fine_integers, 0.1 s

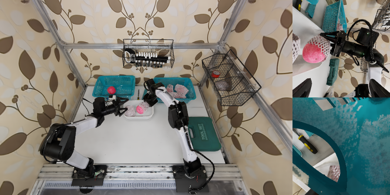R 473 -50 69, 13 31 -94, -65 -69 -32, 50. L 375 96 192, 49 -84 -22, 13 -18 97, 93. Camera -126 -47 890, 63 1 -78, 0 -100 -1
47265,-5004,6926,-26112,9998,-187,4991,37468,9607,19194,17447,4868,3614,9331

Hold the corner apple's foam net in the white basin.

46460,-3195,8184,-25769,9239,92,3934,37461,9607,19207,17435,4872,3620,9400
